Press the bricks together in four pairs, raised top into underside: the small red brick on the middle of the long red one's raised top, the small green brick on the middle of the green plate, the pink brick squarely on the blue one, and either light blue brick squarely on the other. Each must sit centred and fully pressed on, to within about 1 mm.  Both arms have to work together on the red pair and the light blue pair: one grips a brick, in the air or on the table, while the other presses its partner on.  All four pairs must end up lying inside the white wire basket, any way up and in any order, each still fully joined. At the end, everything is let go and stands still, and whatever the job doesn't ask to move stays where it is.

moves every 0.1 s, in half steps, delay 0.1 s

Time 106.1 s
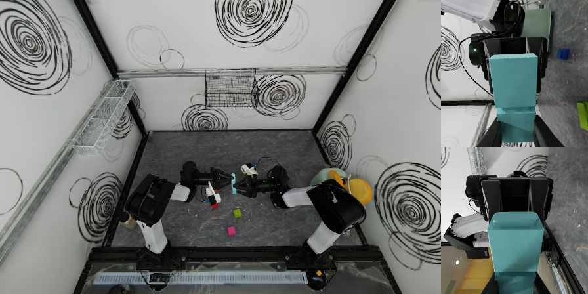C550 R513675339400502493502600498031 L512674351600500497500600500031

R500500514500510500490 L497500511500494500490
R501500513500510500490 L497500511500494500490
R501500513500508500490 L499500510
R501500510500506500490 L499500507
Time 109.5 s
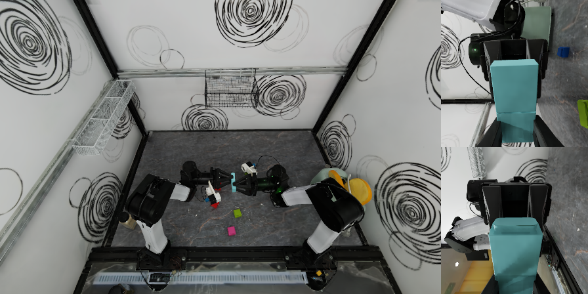C550 R512675341400502495502600498031 L512674351600501498499600499031

R500500494 L497500508
R500500494 L497500508501494499490
L497498508501494499490
L497498508
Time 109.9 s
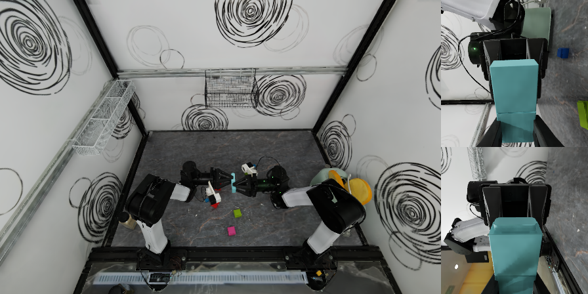C550 R512675340400502497502600498031 L512674351600500498500600500031

L499498510
L499500510
L500500508
L499500507
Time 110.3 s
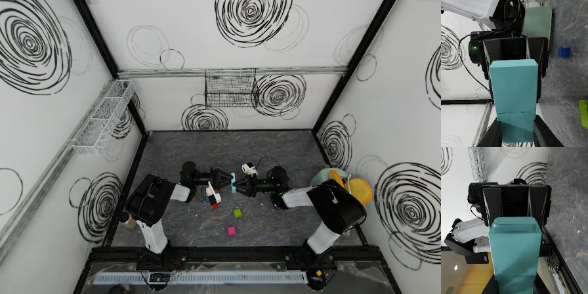C550 R512675341400502498502600498031 L512674351600500499500600501031

L500502506
L500502506
L500502506
L501502504
L500502503
R500502497499498499520
R500502497500498500520
R500502497499498499518
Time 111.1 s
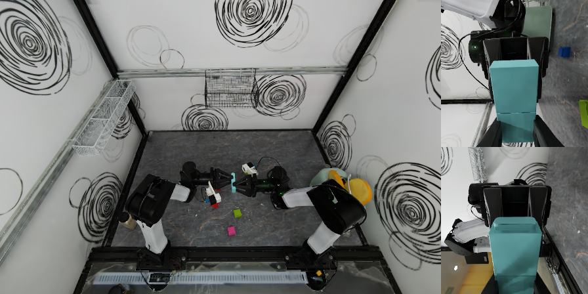C550 R512675341400502498502600498049 L512674351600500499500600500031

hold
hold
hold
hold
